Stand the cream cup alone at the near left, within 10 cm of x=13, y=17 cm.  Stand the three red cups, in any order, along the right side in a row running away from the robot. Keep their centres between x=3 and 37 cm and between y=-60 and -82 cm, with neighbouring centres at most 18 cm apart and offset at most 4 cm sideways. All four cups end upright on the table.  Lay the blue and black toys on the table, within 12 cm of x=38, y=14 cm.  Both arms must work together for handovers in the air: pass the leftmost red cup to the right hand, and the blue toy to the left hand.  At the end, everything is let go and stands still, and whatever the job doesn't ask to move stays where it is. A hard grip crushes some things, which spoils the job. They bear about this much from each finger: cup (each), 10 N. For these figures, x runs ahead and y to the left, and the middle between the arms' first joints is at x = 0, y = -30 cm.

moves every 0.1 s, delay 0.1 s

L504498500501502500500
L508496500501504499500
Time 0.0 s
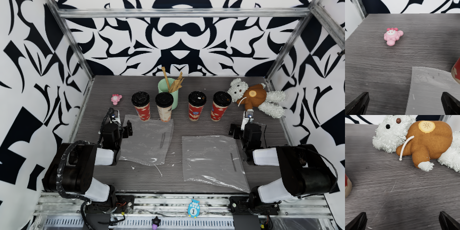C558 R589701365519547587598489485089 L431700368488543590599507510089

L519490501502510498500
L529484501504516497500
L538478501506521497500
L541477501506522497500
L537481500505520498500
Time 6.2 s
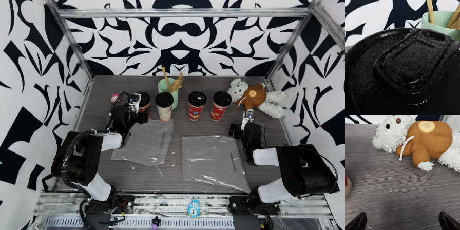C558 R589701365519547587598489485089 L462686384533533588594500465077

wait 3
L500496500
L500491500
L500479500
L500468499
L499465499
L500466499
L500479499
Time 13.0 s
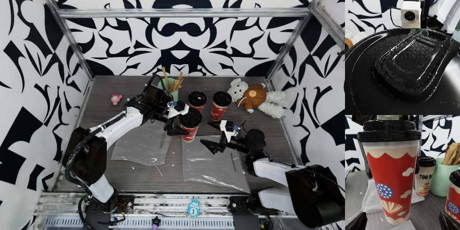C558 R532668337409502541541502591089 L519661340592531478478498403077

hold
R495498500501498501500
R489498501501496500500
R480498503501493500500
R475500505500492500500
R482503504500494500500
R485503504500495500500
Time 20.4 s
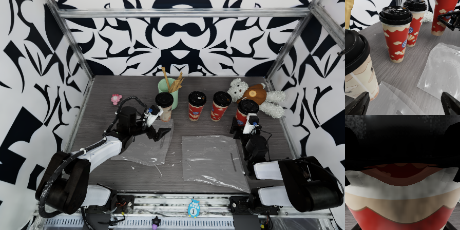C558 R586681360518510598598497482072 L490680356578538550555496417088

R551489501505533501500 L488493517506480497500
R550488500506533501500 L488493517507480497500
R549490498505533501500 L487494517506480497500
R549492497504532501500 L487496517506480497500
R550493495504532501500 L486498517505480497500
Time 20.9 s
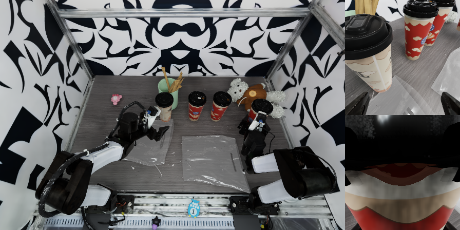C558 R601680362548509587587497452072 L487682359567537565570499428088

R549495494503532500500 L486500517505480497500
R548498493502532500500 L486500516504481497500
R547498493502532500500 L487498516505481497500
R547498492502532500500 L488496514505484497500
R547500492501532500500 L490495511505486497500
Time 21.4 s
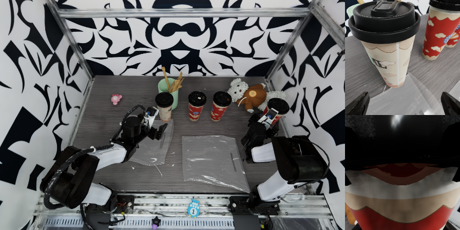C558 R620679362579506561561498421072 L483687364552538577583500444088

R544506491500530501500 L491493509505489497500
R540510490499528501500 L493492507505491496500
R527509490499520500500 L495491506504493496500
R517515490499514500500 L497491504504495497500
R510517491499509500500 L499490503503496497500
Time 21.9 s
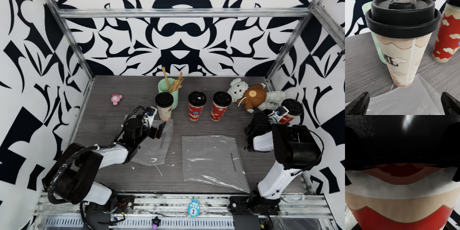C558 R631682361591506540540497409072 L481688365546537581587501450088

R508517494501507500500 L500490503503497497500
R508512495502506500500 L500490503503497497500
R507507496504506500500 L500491502503498497500
R505501497504505500500 L500492502503499498500
R504501497504505499500 L500495501
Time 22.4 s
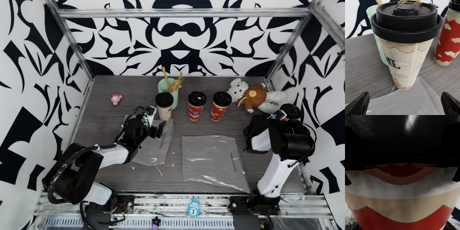C558 R633689360593507536536495407072 L481686366545534583588500452088

R503503496503504499500 L500497500
R503506496502504499500
R503507496502503500500
R503504496502503500500
R503501496502503500500
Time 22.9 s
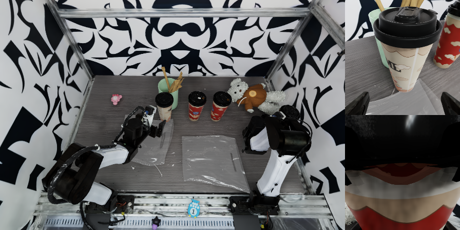C558 R633692360593507535536497407072 L481686366545533583588500452088

R503501496501503500500
R503501496501503500500
R502500496501503500500
R502500496
R502500497
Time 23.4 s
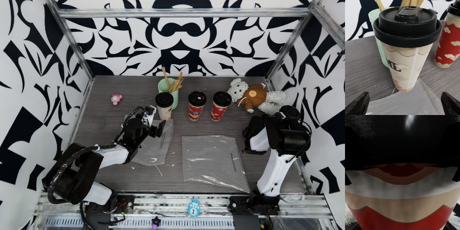C558 R633692360594506535535497406072 L481686366545533583588500452088

R502501498
hold
hold
hold
hold
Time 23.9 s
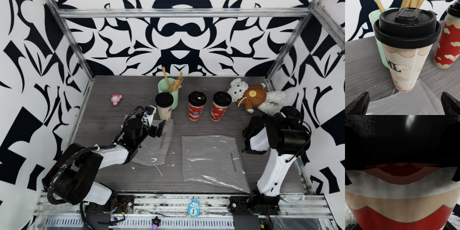C558 R634692359594506533533498406072 L481686366545533583588500452088

R500500500499500500516
R500500500499500500516
R500500500499500500510
hold
hold
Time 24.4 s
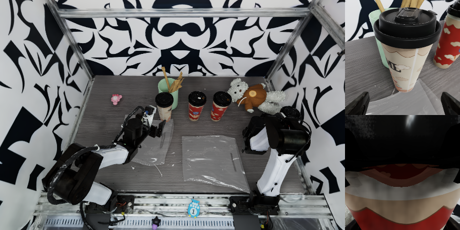C558 R634692359594506533533498406088 L481686366545533583588500452088

hold
R496500499500498500500
R492500497500497500500
R487500496500495500500
R483499494500494500500
R477495494501492499500
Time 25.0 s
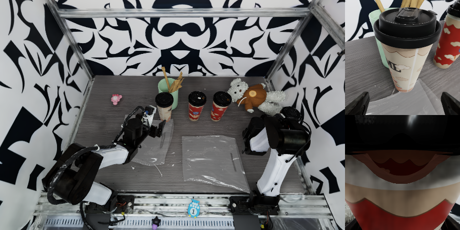C558 R633694358594507534534495406088 L481686366545533583588500452088

R472490494503491499500
R465483492504488500500
R460477492504485500500
R470479493504489500500
R468486499501485501500
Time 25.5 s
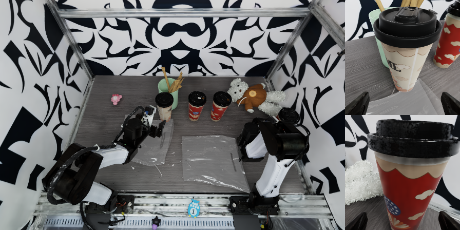C558 R620690355588507547547497412088 L481686366545533583588500452088

R464493503497481502500
R455496506494475502500
R451496509494472503500
R452500509493471503500
R452504508492471503500
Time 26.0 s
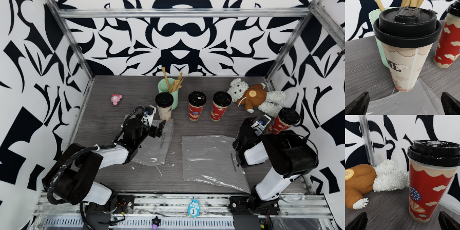C558 R605686357571511569570496429088 L481686366545533583588500452088

R451505508492470504500
R450505508492470504500
R449504507492470504500
R449505506491469503500
R448506505491469503500
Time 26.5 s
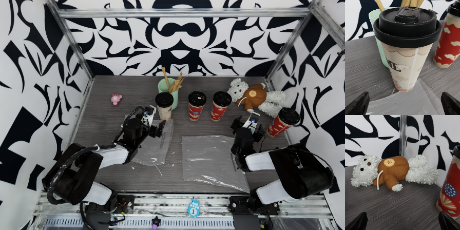C558 R589685361544519588590496456088 L481686366545533583588500452088

R447506505491469503500
R447505505492469502500
R450503505493472502500
R456498505495475502500
R461495505497478502500
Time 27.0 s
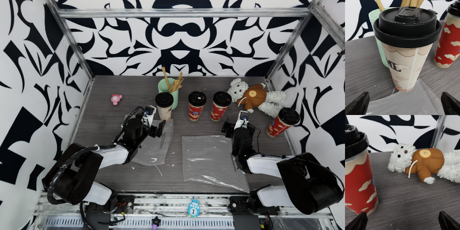C558 R576687363519529594598496482088 L481686366545533583588500452088

R466494503498481502500
R470494502499484502500
R473492502500486501500
R476490502501488501500
R479489502502489501500
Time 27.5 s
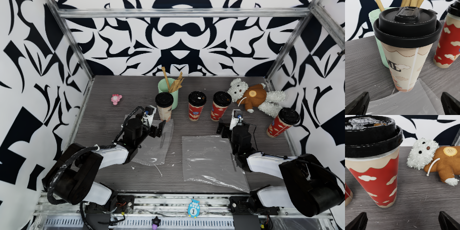C558 R568688364504534594600498496088 L481686366545533583588500452088

R480489501502490502500
R480489501502490502500
R480488501502490502500
R482488501503491501500
R485488501503493501500
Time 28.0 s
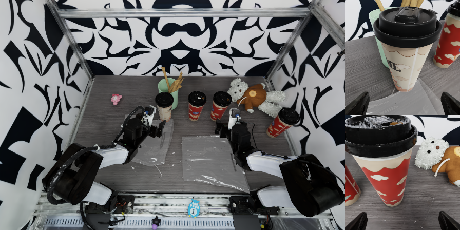C558 R565688364499536593600499502088 L481686366545533583588500452088

R487489501503494501500
R488488501504495501500
R489488501504495501500
R489489500504495501500
R491489501504496501500
